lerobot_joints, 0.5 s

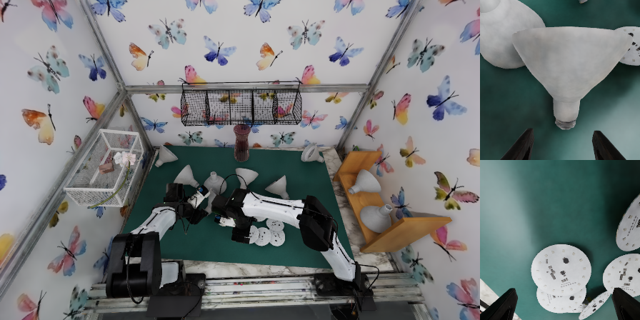R joints 66 129 107 -75 9 -12, 193 52 68, 8 -16 -98, 97 -21 11, 92. L joints 3 74 32 -20 28 41, 280 246 73, 45 -44 -78, -71 -71 -1, 57. Camera -149 81 885, 66 0 -75, 0 -100 1
{"right_j1.pos": 65.5, "right_j2.pos": 128.6, "right_j3.pos": 106.9, "right_j4.pos": -75.2, "right_j5.pos": 8.6, "right_j6.pos": -12.4, "right_grip.pos": 100, "left_j1.pos": 3.3, "left_j2.pos": 74.0, "left_j3.pos": 32.3, "left_j4.pos": -19.9, "left_j5.pos": 27.8, "left_j6.pos": 40.6, "left_grip.pos": 62}

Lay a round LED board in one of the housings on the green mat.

{"right_j1.pos": 65.5, "right_j2.pos": 129.2, "right_j3.pos": 106.3, "right_j4.pos": -76.7, "right_j5.pos": 8.2, "right_j6.pos": -13.0, "right_grip.pos": 100, "left_j1.pos": 3.1, "left_j2.pos": 74.2, "left_j3.pos": 32.5, "left_j4.pos": -19.7, "left_j5.pos": 29.0, "left_j6.pos": 40.7, "left_grip.pos": 61}
